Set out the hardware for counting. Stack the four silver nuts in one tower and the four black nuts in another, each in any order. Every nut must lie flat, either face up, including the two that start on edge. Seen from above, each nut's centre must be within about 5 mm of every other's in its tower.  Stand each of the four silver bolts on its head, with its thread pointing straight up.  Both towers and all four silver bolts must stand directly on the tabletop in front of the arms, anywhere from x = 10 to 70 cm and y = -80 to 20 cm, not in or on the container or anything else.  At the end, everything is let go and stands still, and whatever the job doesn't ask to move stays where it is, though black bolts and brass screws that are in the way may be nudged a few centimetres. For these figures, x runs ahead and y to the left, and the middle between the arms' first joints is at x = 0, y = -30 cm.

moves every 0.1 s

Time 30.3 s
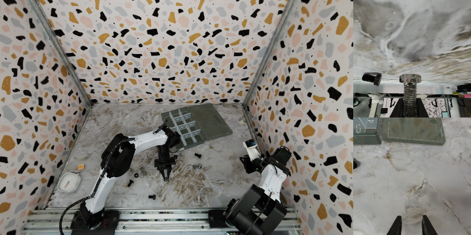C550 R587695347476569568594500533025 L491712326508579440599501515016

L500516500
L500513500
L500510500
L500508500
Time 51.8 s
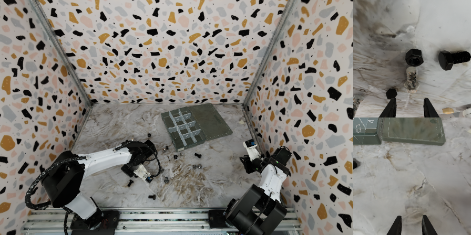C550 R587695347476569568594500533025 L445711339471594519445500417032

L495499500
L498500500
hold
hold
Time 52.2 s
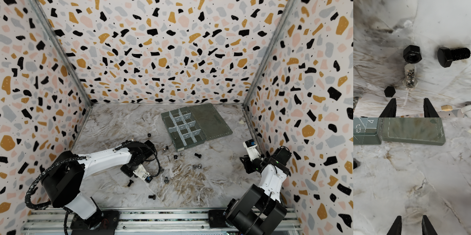C550 R587695347476569568594500533025 L444710340470593520445500416032

hold
L499510501
L498517502500499500500
L498522504
L500520507
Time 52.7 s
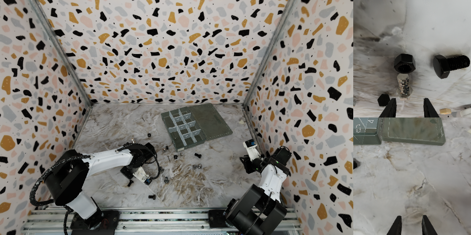C550 R587695347476569568594500533025 L443715338468593518445497416032

L502515509502499497500
L502512510502499497500
L502510509502500497500
L501511507
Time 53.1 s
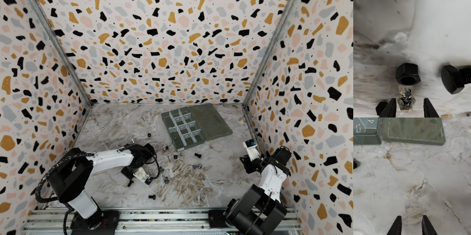C550 R587695347476569568594500533025 L442719339468593518447498415032

L501511506
L501511506
L502509506
L502506506
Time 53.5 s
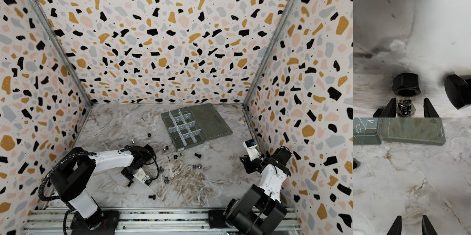C550 R587695347476569568594500533025 L442722340469593518446499416032

L503504506
L502502505
L502502504
L501502504
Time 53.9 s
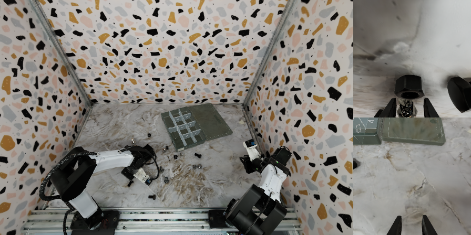C550 R587695347476569568594500533025 L442722340469593519446499416032

L501502504
L501502503
L501501501
hold
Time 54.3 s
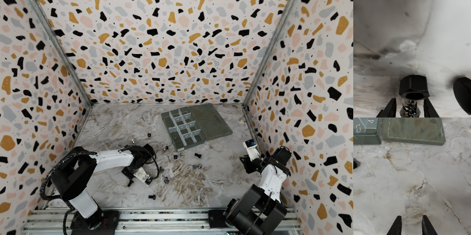C550 R587695347476569568594500533025 L442722341470593520446500416032

hold
hold
L500500499500499500468
L501500499500499500468
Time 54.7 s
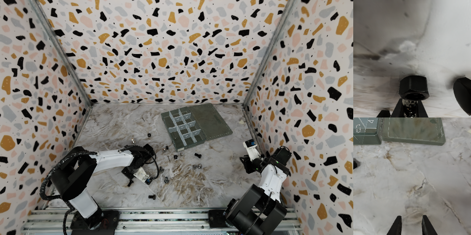C550 R587695347476569568594500533025 L442722341470593520446500416014

L500500500500499500487
L500500500500499500487
L500500500500499500487
L501486500500497495490
L501471500499495489490
L501462502500492482490
L504455506501491477490
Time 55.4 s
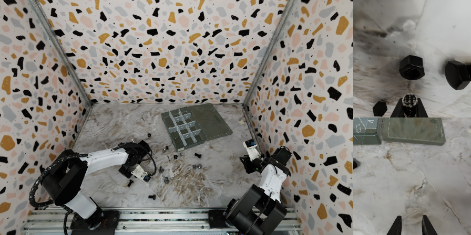C550 R587695347476569568594500533025 L441717341478596516452504412014

L505459511501491474490
L505465515500492474490
L505472521500493473490
L507475527501494472490
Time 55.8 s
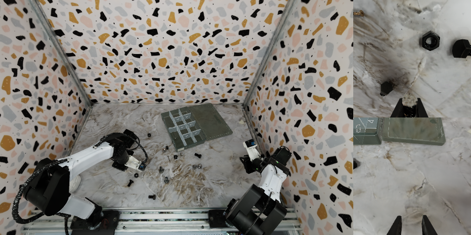C550 R587695347476569568594500533025 L439709344496599513466511407015

L508479532502494471490
L509481535504495470490
L511485539505495470490
L511487540506495469490
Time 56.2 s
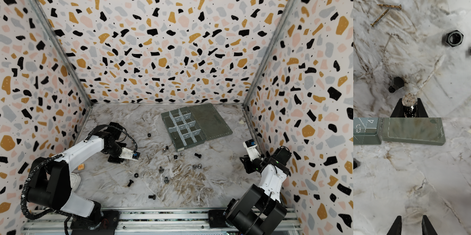C550 R587695347476569568594500533025 L436708353521597511484514402015

L512486543507495469490
L511483545508494469490
L511481547509494469490
L510480547509494468490
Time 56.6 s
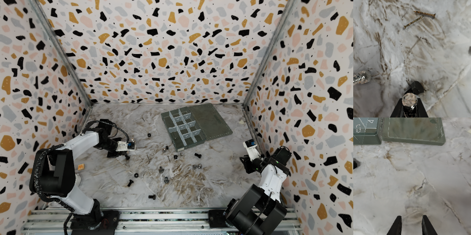C550 R587695347476569568594500533025 L435709362544589514500516401015

L509480546509493468490
L508479546509493468490
L508477546509492468490
L507475546509492468490
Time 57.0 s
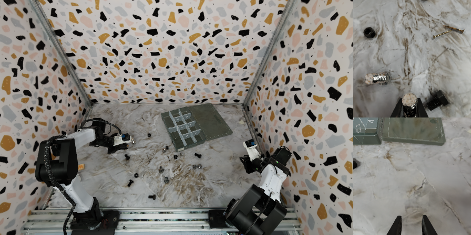C550 R587695347476569568594500533025 L434710373563575521516513402015

L508475536510495475490
L507474534510495477490
L506474532509495478490
L504476532508495478490
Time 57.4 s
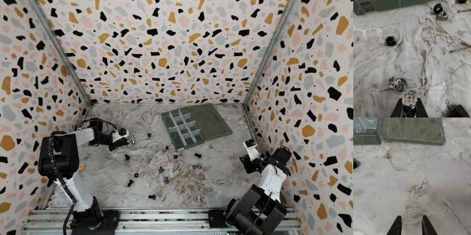C550 R587695347476569568594500533025 L434709379573563527527510404015

L504478527508497483490
L504476525509498485490
L504475524510499486490
L503476523509499486490
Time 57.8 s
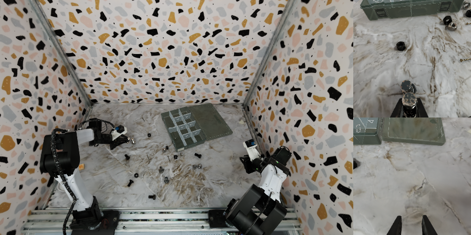C550 R587695347476569568594500533025 L434709383577556531532508406015

L502478523509499486490
L502477522509499487490
L502477522509499487490
L502477519509500489490
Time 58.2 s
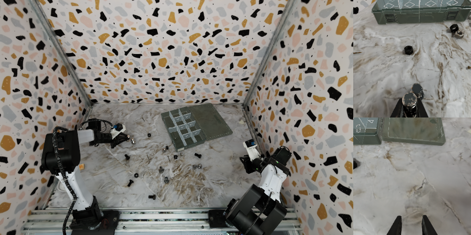C550 R587695347476569568594500533025 L433709387580548535538504407015

L502478516509501491490
L502478512509502493490
L503479511509502494490
L503480510509503495490
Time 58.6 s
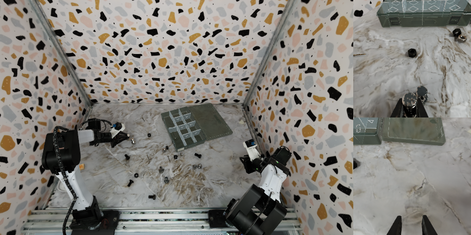C550 R587695347476569568594500533025 L433708389581546536539504408015

L503480509508503495490
L502483508507503496490
L502487505505502497490
L501493502503501498490
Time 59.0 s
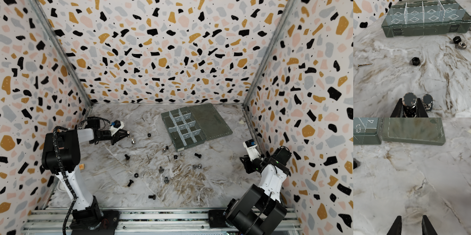C550 R587695347476569568594500533025 L434704391584540537537508408015

L501498500
hold
hold
hold
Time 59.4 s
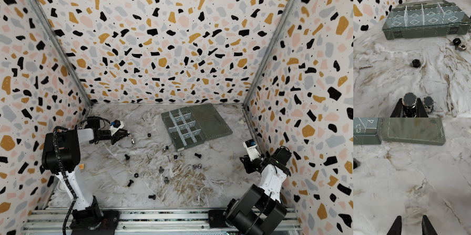C550 R587695347476569568594500533025 L434703391584539537537509408015

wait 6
L497508510500498496490
L494514519499496492490
L493518524499496490490
L495512520500497492490
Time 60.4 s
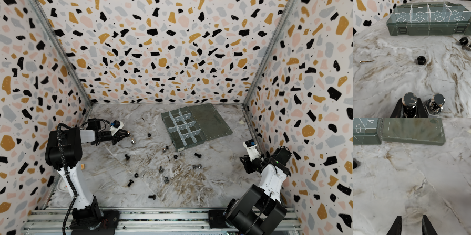C550 R587695347476569568594500533025 L432709394585536539541502409015

L497505519503498493490
L498499518505499494490
L498503516504499494490
L497505514503499495490
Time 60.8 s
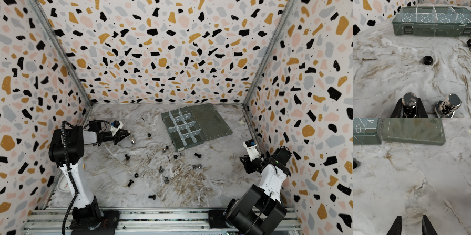C550 R587695347476569568594500533025 L432712398586531541543500410015

L497504512503499496490
L497502512504499496490
L498502511504499496490
L498504510503499497490
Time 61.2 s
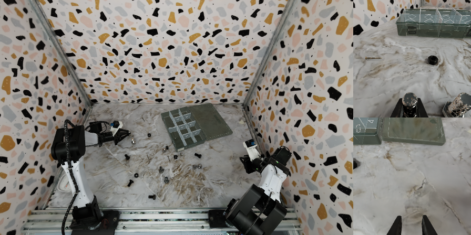C550 R587695347476569568594500533025 L432714400586527543545499411015

L498504509502499497490
L498502506
L499500505
L499499504
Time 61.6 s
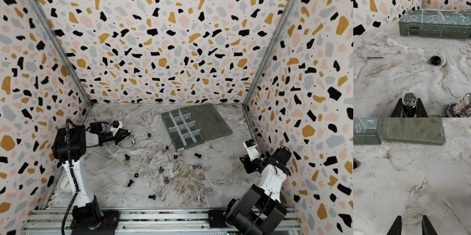C550 R587695347476569568594500533025 L431715401586525544546498411015

L499500503
L499501503
L499501503
L499500503
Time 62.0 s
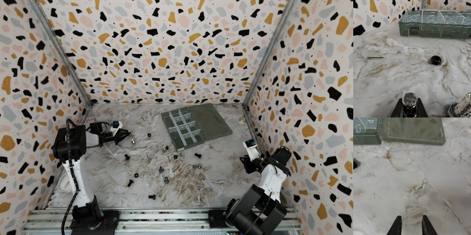C550 R587695347476569568594500533025 L431715401586525544546499411015

L499498503
L500498502
L500499501
hold
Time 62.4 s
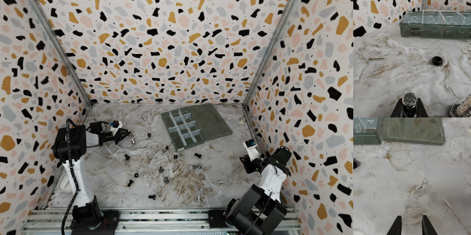C550 R587695347476569568594500533025 L431715402586524544546500411015

hold
L500500500500500500520
L500500500500500500520
L500500500500500500516
hold
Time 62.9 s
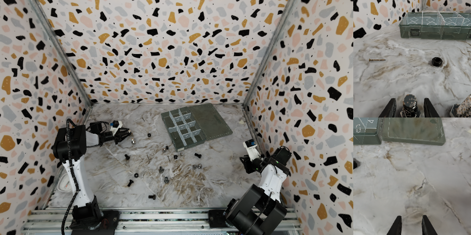C550 R587695347476569568594500533025 L431714402587523544545500411033

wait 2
L500482500498499503500
L500463500496499506500
L502451500493498513500
L505445501491497520500
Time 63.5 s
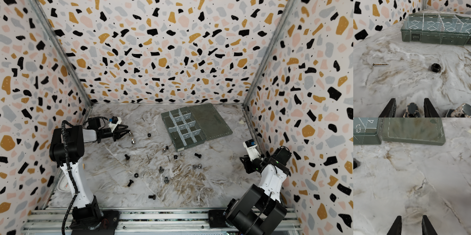C550 R587695347476569568594500533025 L430705403585529544546500411033

L515458497487496524500
L525478490481496525500
L532497485478495526500
L532505485478494528500
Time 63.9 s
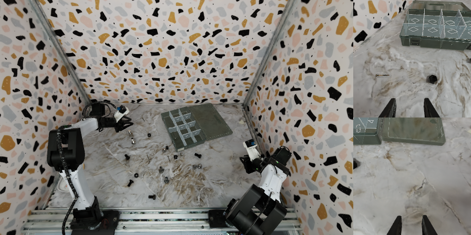C550 R587695347476569568594500533025 L438694405578548541547501412033

L531507486479493529500
L529506488481492529500
L525510489482491529500
L522519489482491529500
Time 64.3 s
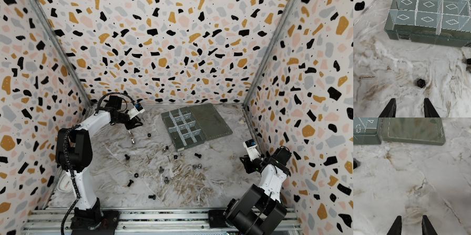C550 R587695347476569568594500533025 L452693403562571534548499412033

L514532490482491528500
L506540489482491527500
L499538488484492524500
L493525490489493518500
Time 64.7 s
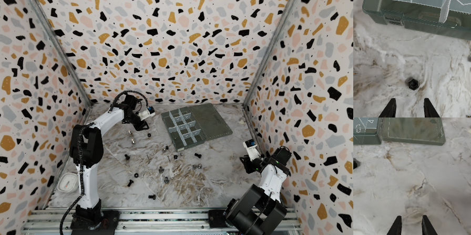C550 R587695347476569568594500533025 L460702401542588524553498415033

L493517493492495515500
L494514494493496514500
L497515495494497513500
L498516492494498512500
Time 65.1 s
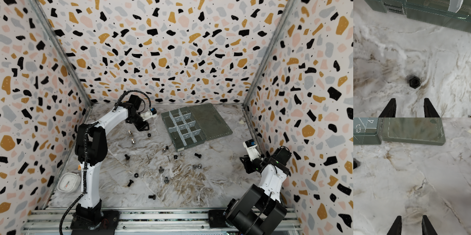C550 R587695347476569568594500533025 L460705401534592521555498417033

L498515491494498512500
L497513494494498511500
L498512495495498511500
L497511493495498510500
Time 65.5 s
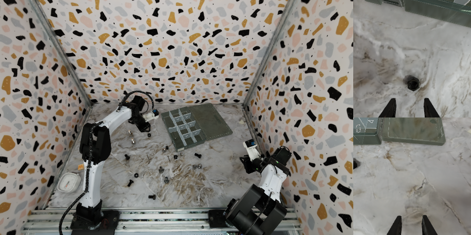C550 R587695347476569568594500533025 L460709401528594517556499417033

L496509492496498509500
L495506492497499507500
L495504494498499506500
L496504495498500506500
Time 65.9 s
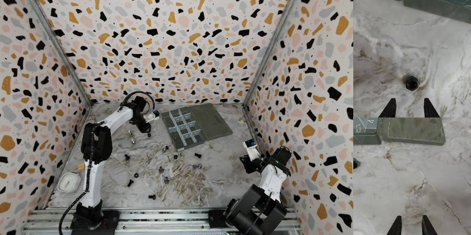C550 R587695347476569568594500533025 L460710401526595516557499418033

L496504495498500506500
L497503495498500505500
L498502496499500503500
L499502498
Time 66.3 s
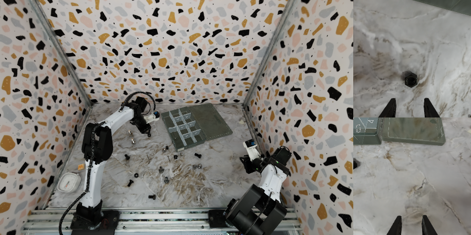C550 R587695347476569568594500533025 L460710400521597515557500418033

hold
hold
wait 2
L502510500
L503518501
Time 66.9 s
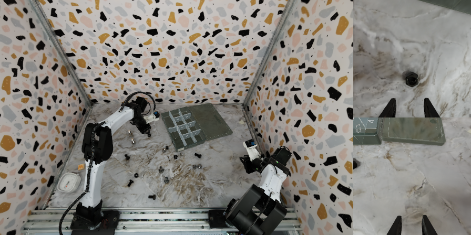C550 R587695347476569568594500533025 L459711400521597515557501418033

L504523501
L504525501
L504520502
L503515503
